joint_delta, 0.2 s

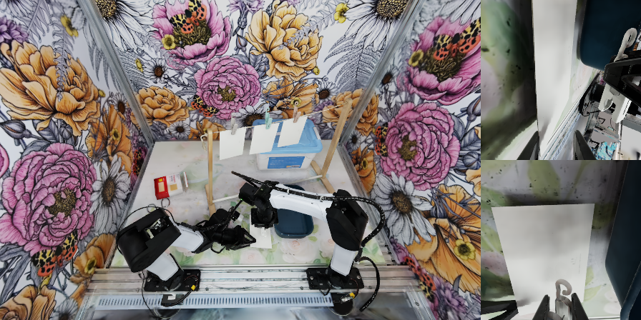R joints 54 105 77 -65 -1 54, 184 -44 66, -4 -3 -100, 0 -100 3, 18. L joints -48 88 15 35 38 -70, 127 8 38, -4 -87 -49, 6 -49 87, 30. Camera -156 55 882, 65 -1 -76, -1 -100 0

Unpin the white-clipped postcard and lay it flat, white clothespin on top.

R500514472555492500488 L528441481448533533501
